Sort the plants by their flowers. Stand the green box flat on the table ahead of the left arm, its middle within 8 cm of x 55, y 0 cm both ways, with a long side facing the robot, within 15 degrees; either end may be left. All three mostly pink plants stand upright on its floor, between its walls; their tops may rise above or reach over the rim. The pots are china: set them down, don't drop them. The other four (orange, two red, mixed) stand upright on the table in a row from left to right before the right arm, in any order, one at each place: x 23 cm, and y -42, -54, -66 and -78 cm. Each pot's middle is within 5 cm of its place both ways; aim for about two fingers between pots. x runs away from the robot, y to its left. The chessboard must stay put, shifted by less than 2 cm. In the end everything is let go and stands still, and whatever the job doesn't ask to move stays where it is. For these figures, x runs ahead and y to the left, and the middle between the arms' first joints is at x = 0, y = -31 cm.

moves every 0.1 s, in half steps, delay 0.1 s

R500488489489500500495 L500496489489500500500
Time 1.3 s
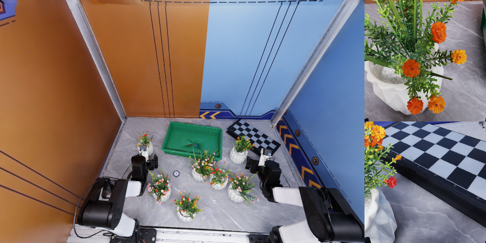C547 R603694357519544588597503477095 L443694365496544590600505502095

R498476479479500502495 L498490479479500502500
R498430484483498500490 L500450486482500502500
R496398496492496500493 L503414500490502499500
R487394493493488501489 L509404508491502497500
R479404487489482500493 L513410507489504497500
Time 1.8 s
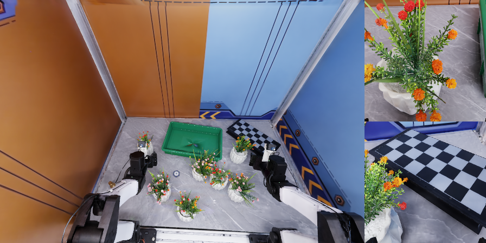C547 R602677356518545588598503479080 L444681366496547588600505502095

R467410479489470500490 L517424511487504496494
R463406475494460500493 L523428517489506494494
R459414468497452500491 L529438525487508493492
R452418464500448500494 L533446529489508492495
R446432461501442499493 L537466539486510492492
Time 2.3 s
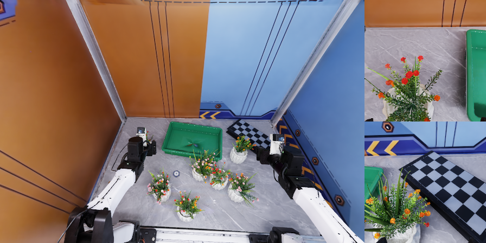C547 R597657353499544590600504499065 L447663372500548588600503499085

R443440458504440499500 L541484543483512492494
R443452455504438499495 L544500549483512492491
R442456454506438500500 L547506552484514490494
R440460453507436501500 L547516552484514490491
R441462451507436501500 L546522553484514490493
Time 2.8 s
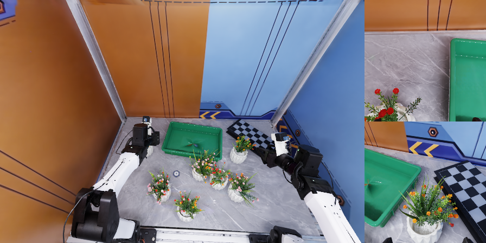C547 R590649347470543585595504532059 L455663383508556582600499492071

R439464448508436500500 L547526552486514492490
R440464447509436503500 L547528552486514492494
R441472445506436503493 L546532550486514492491
R444476445504436504493 L546532550487512493494
R444478443504436504494 L544534549489512492492
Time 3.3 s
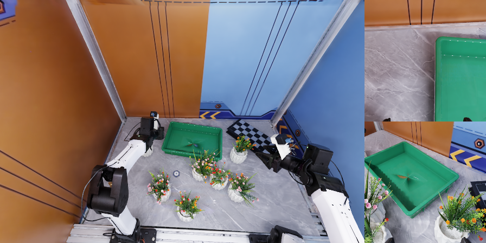C547 R582643339442540571578502563052 L462670394516563576599494484056

R446478441506440506500 L542534546490512493495
R457482450504454507500 L530524532493510493500
R463482452504460507500 L523522525496508496500
R468480458503464506500 L521520521499506496500
R471478464501466507500 L519518524499504496500
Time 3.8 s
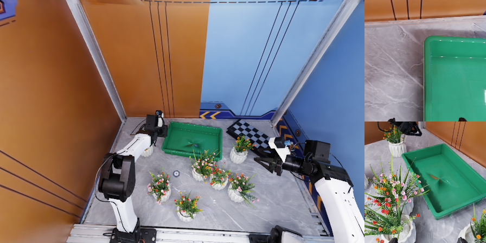C547 R575641333424539553558501582050 L467677401521567571598491480052

R474480466501470507500 L519516524
R477484469500478508500 L516504521503504497500
R480484475500482508500 L514500517504504496496
R484482482500484508500 L511498514504504496496
R486478489500484508500 L511502514
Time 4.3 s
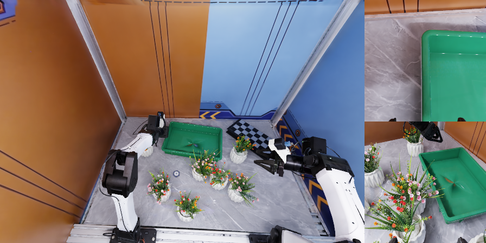C547 R573640331418538543547499588050 L468681402522568569597489479048

R484480490500486508500 L511508511503502497500
R483480489500486508500 L509512511
R483480486499488510500 L509510508
R486482489497490509500 L507506507
R487484487497494509500 L507504504
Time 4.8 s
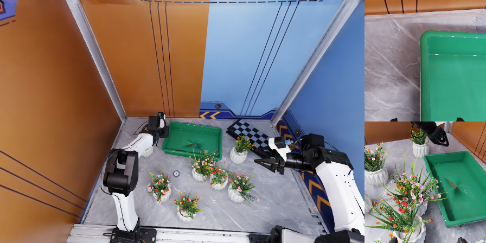C547 R572639331416538540542498591050 L468682403523568570597489479048

R487486487497494509500 L507504504
R487486487497496509500 L507506504
R489486489497496509500 L506506503
R491486492497496509500 L507506501
R494490494497498506500 L506504500
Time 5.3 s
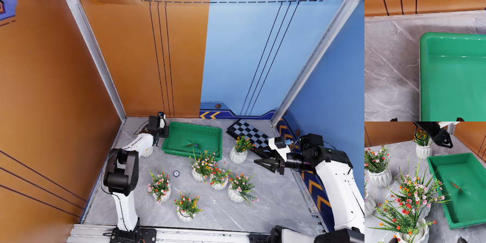C547 R571637330415536538540500591050 L469682404523567570597489479048

R496494499 L503504500
R497502500 L501504499
L499504499
L499504499
hold
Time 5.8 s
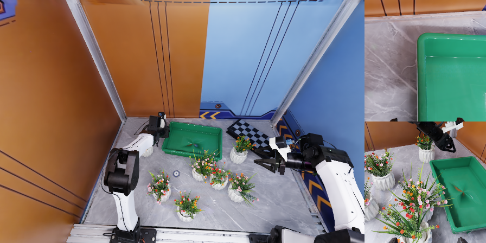C547 R571636329414535537540500592050 L469683404524567570597489478048

hold
hold
hold
hold
hold
hold
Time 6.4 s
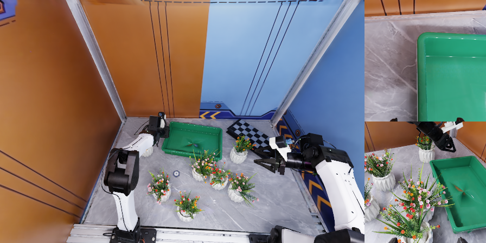C547 R571636329414535537540501592050 L469683404524567570597489478048

L490476487493500504500
L480454475487502507500
L466430464489502509500
L456404462496502510500
L440398455500500511500
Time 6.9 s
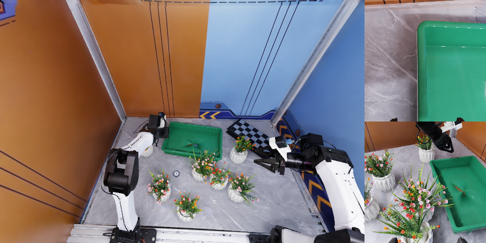C547 R571637329414535537540502592050 L467681400522573564597489479048

L434398455502500513500
L430414451499500516500
L430424448497500517500
L429432444497500517500
L426434441497500517500
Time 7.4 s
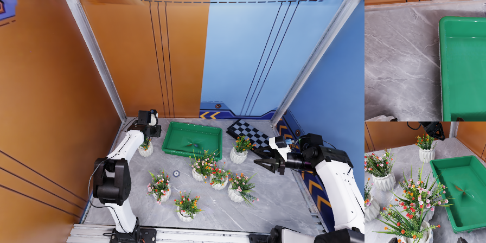C547 R571637329414535537540502592050 L455670392516576563598495480048

L423440441497500517500
L422448440496500518500
L420466439497500520500
L420478439499500518500
L427506446500498517500
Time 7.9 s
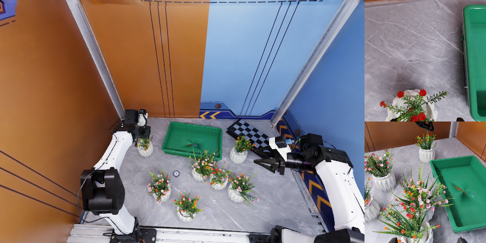C547 R571637329414535537540502592050 L441664384509578562598502483048

L436520457502498516500
L459514474504500513500
L473508488507500510500
L479496496511500508500
L482498496511500508500
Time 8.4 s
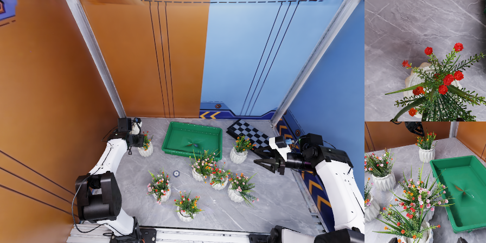C547 R571637329414535537540502592050 L434674377506581558598505483048

L480496495510498507500
L482482499510500507500
L483478500510498507500
L484478499509500506500
L489486494506500506500
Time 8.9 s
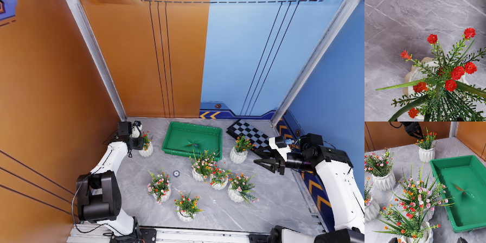C547 R571637329414535537540502592050 L433678377505581558598506484048

L489490492504500507500
L489490492503500506500
L487490493503498506500
L487484496506498506500
L487484496506498506500
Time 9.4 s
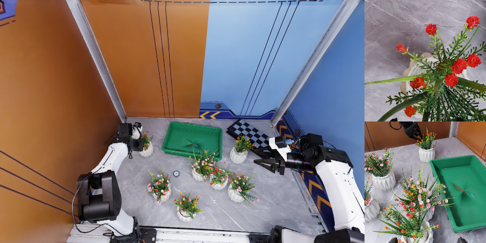C547 R571637329414535537540502592050 L433680376505582557598506483048

L489482497506498506500
L487476499506498506500
L487476499506498506500
L489476497506500506500
L490476499506500506500
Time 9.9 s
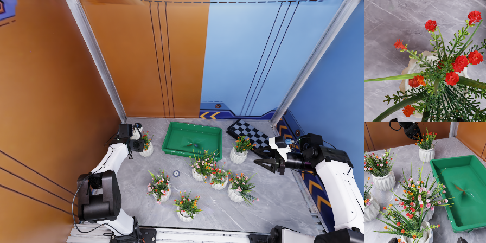C547 R571637329414535537540502592050 L433680375505582557598506483048

L491480497
L496490499
hold
hold
hold
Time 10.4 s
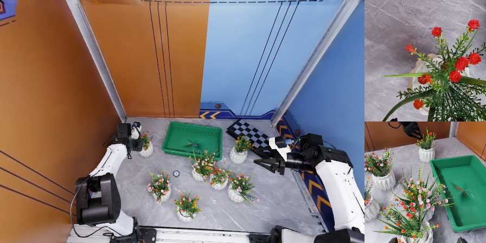C547 R571637329414535537540502592050 L432678375503580560598509483048

hold
L492520503486498500500
L483540506475498503500
L476554521469496503500
L473568530466496503500
L481568531472498503500
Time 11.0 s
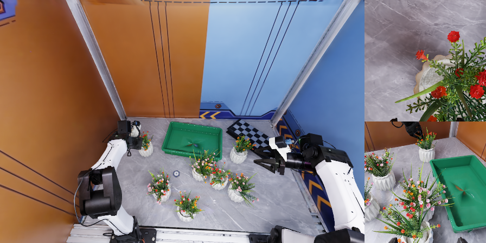C547 R571637329414535537540502592050 L428683380500587550598509484048

L485558530480498503500
L490546524487500502500
L495540517490500502500
L497538511492500500500
L500538508494500500500
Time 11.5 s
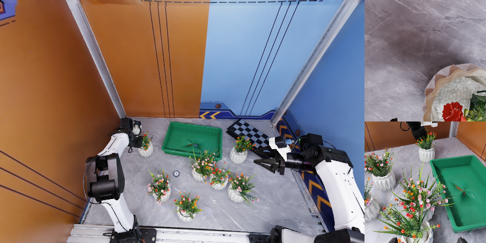C547 R571637329414535537540502592050 L426690384499589545598509484048

L500536508
L500530508
L501534504496500499500
L501540501493500499500
L504546499490500499500
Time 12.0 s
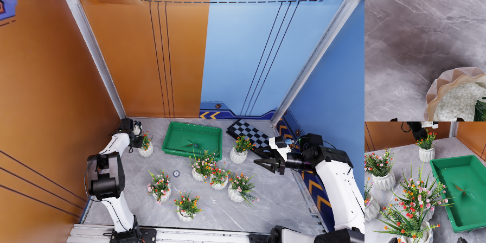C547 R571637329414535537540502592050 L426691385499589545598509484048

L503544497490500499500
L503536497493500499500
L504528499
L504526499
L503528497
L503528497494500500484
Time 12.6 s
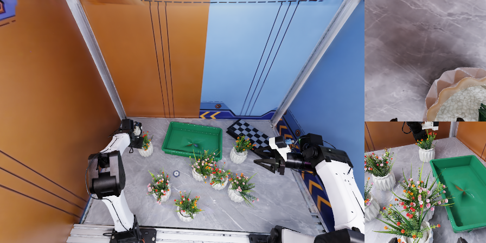C547 R571637329414535537540502592050 L426693385499590544598509484048

L504526496494500500484
L504518496496500499491
L504508499
L504502499
L504502499
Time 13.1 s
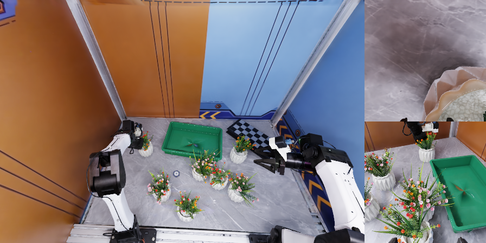C547 R571637329414535537540502592050 L426696385499591542598509484032

L503504500499500499468
L501502499499500499468
L503504497499500499487
L501504496499500499490
L501504496499500499490
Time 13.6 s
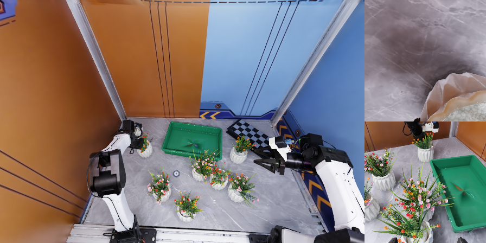C547 R571637329414535537540502592050 L426696385499591542598509484011

L501504496499500499490
L503504497
L503504497
L503504497
L501504496
L501504496
L503504497
L503504497
L503504497
L503486489493500499490
L504468479489500497490
L504442467493500499490
L504418465503500500490
L505414449510500501490
L505414435514500503490
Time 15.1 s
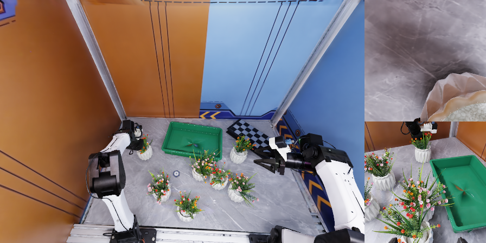C547 R571637329414535537540502592050 L427694378500594535598507484011

L504424431516500501490
L501436434516500501490
L501448436516500501490
L498452436516500501490
L499456441517500503490
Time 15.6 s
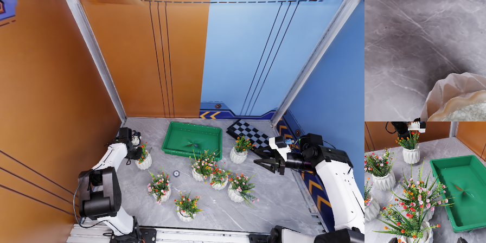C547 R571637329414535537540502592050 L429691358499594534599506484011

L499458443520502503490
L498458470520502503490
L496464482521502501490
L496470490523500503490
L496476484523500503490
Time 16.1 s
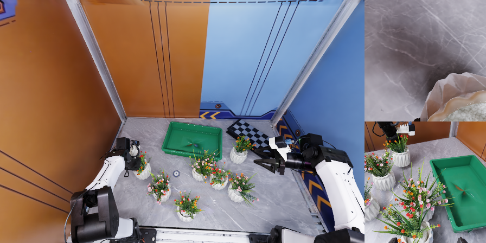C547 R571637329414535537540502592050 L429693347499594535599507484011

L497478494521502501490
L493476513521502501490
L493474524523502503490
L496472527521502501490
L496472527521502501490
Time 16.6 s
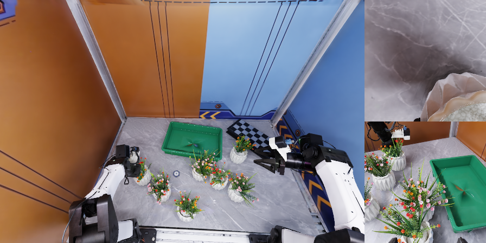C547 R571637329414535537540502592050 L429696342499593536599507485011

L497478523517502500490
L497482520516502501490
L497486514511502500490
L499490510508502500490
L499488507507502501490
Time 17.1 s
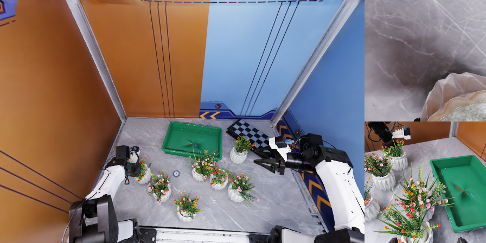C547 R571637329414535537540502592050 L429696344499592540599508485011

L497488506506502500490
L497488506
L499488504
L499488504
L499488504
L499488504
L499488504
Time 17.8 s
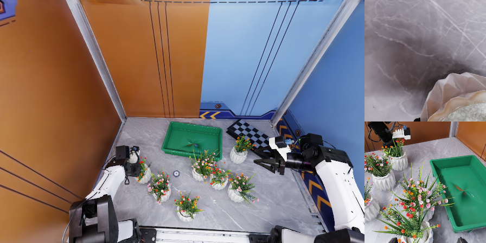C547 R571637329414535537540502592050 L429696344499592540598508484011

L499488504
L499488504
L499490504
L500490506
L499490507
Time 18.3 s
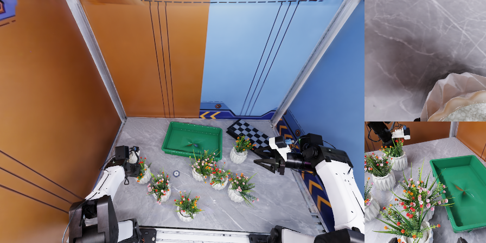C547 R571637329414535537540502592050 L429696344499592540598508484011

L499492507
L499494507
L501494507
L500494506
L500494506
L500494506
L500496506
L500496506
L500496506
L500496506
L500496506
L500496506
L500496506501500501521
L499498504501500501521
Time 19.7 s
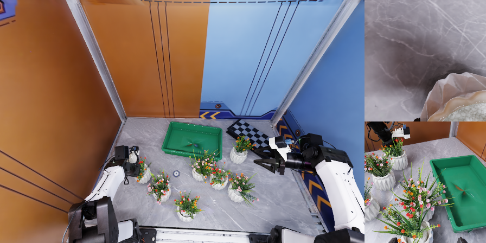C547 R571637329414535537540502592050 L429695344499591541598508484014

L499500501501500501517
L500510492
L503514486493498499500
L501516484492498500500
L503502472486498497500
L505488458480498497500
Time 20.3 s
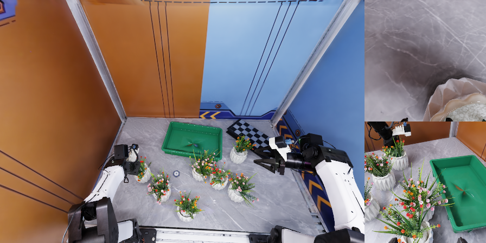C547 R571637329414535537540502592050 L429693346499590544598509484031

L504450473486498497500
L501414499499498499500
L503414528507498499500
L509436542510498496500
L518470554507500493500
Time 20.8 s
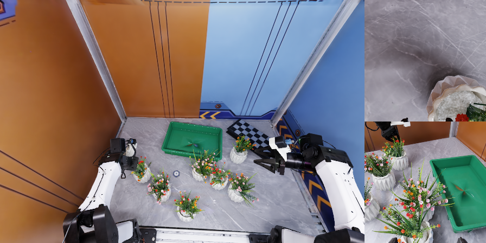C547 R571637329414535537540502592050 L429678350499588547599509485031

L525492566504502490500
L529504579506502489500
L528502589511500489500
L531500594514500489506
L532498599517500489506
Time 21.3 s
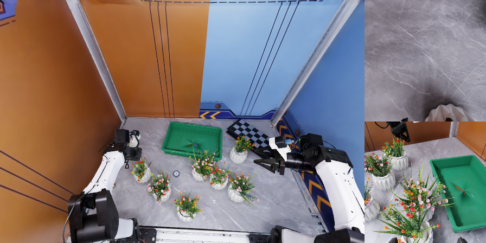C547 R571637329414535537540502592050 L434679362504587549599504484033

L539500597518500487500
L542500594518500487500
L549500590518498487500
L553500591518498487500
L557502587518498487505
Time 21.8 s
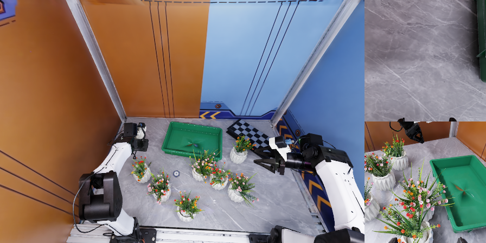C547 R571637329414535537540502592050 L442680378511582556599499483036

L559502586518498487505
L562502583518498487500
L563502581518498487500
L566502579520498488500
L564502574517496489500
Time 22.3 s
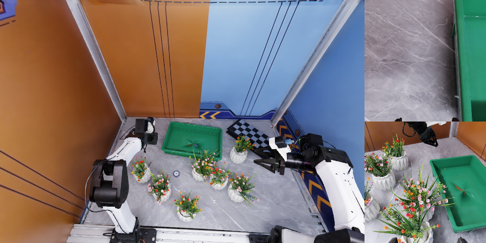C547 R571637329414535537540502592050 L455682391517576563598493481041

L544500558513496493500
L537500551511494494505
L530500544511494494505
L530506544510496496500
L529510539508496497500
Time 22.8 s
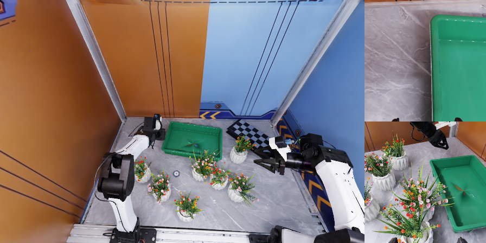C547 R571637329414535537540502592050 L465682398522571567597489480045

L517508531507496499500
L513506527506496500500
L510506527506496500500
L513508527504496501500
L516512524
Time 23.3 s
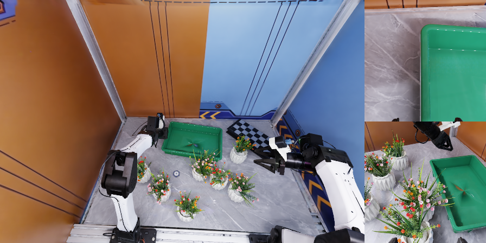C547 R571637329414535537540502592050 L468682401523569569597488480045

L514512522504498501500
L514512522
L507510521
L504510518
L500508517
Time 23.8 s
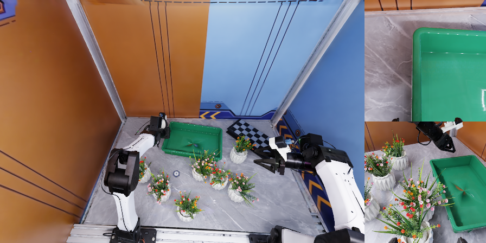C547 R571637329414535537540502592050 L471683402524569569597487479045

L499508516
L499508516
L499508516
L499508513
L499504507
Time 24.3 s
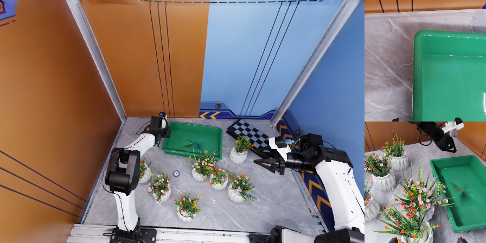C547 R571637329414535537540502592050 L471684404523568570597488480045

hold
hold
hold
hold
hold
